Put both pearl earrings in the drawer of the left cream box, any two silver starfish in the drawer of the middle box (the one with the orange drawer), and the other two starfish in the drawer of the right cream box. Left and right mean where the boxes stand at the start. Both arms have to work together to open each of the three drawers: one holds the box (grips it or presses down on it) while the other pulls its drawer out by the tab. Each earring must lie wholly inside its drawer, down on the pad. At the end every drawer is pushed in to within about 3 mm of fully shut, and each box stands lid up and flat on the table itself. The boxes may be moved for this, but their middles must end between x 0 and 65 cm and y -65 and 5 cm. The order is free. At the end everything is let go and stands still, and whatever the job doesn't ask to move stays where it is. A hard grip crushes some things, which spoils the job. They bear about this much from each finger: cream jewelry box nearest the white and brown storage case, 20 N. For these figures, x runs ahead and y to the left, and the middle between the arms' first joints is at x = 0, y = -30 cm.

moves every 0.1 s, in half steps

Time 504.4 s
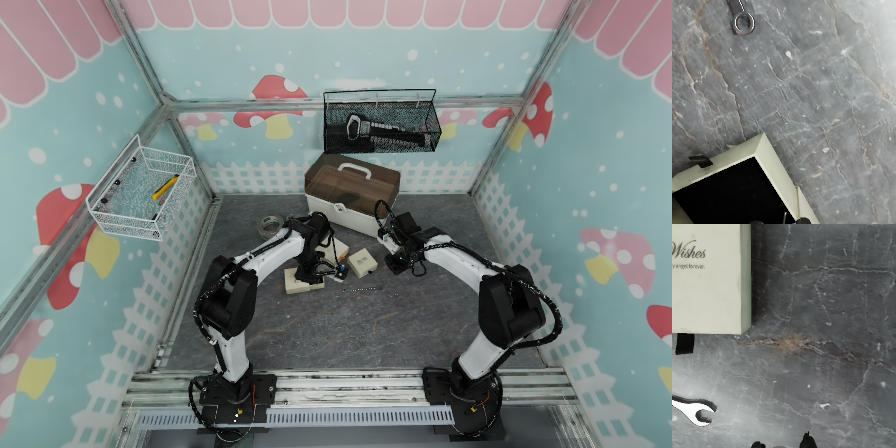C551 R552704369483595526582499557012 L490706358516599498475502403012

R435498475500472504500 L487554554498476508500
R432496474500470504500 L487558530498484508500
R431496475500470504500 L492550514499492507500
R430496478500470504500 L492546509498494505500
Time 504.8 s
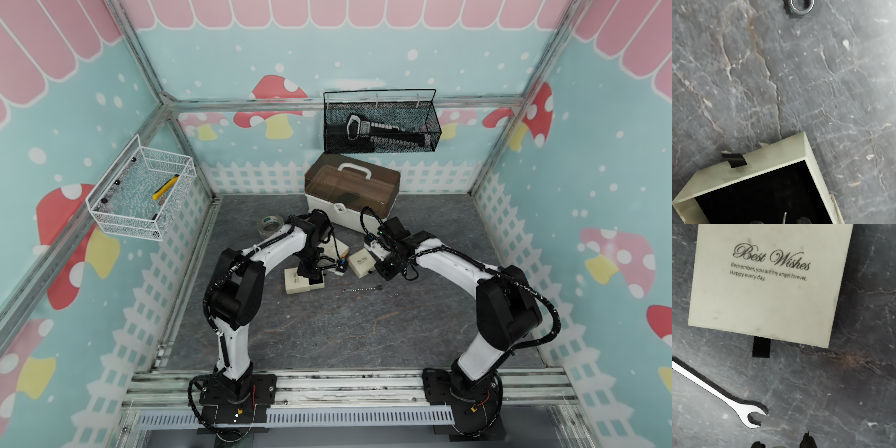C551 R543704364479595523573499568012 L490710363515599499482502402012

R427498481500470504500 L489544504497496506500
R426496482500470504500 L488544500497496506500
R445498492500478504500 L487540498497496506514
R467496498500488504500 L487536498497496506510
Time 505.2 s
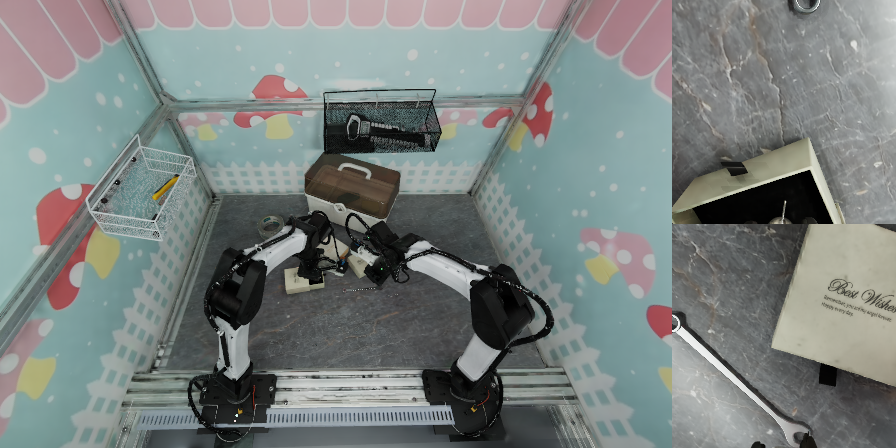C551 R534704361476595520563500578012 L490712363515599499482502402020

R482496505499494503500 L488532500497496506505
R485496506 L488530500497496506500
R485496506 L487530498495496507500
R487498505 L487528498495498507500
